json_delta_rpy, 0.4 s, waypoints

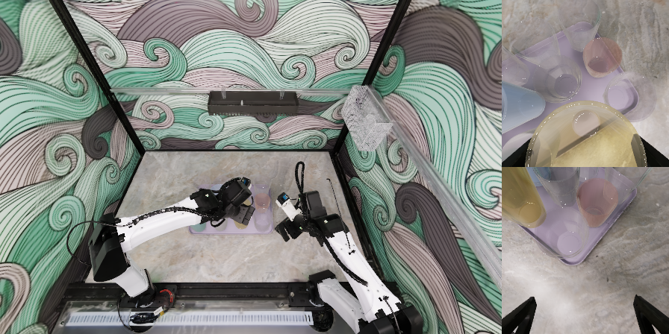R 222 -203 149, 44 36 -82, 63 -77 0, 96. L 266 -28 174, 49 -28 -82, -50 -87 0, 83. Camera -130 -64 879, 65 0 -76, 0 -100 0

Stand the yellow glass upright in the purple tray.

{"right": {"rotation": {"roll": 0.0, "pitch": 0.1, "yaw": 0.0}, "grip": 1.00}, "left": {"position": {"x": 4.4, "y": 0.9, "z": -19.7}, "rotation": {"roll": 0.0, "pitch": 0.0, "yaw": -0.1}, "grip": 0.74}}
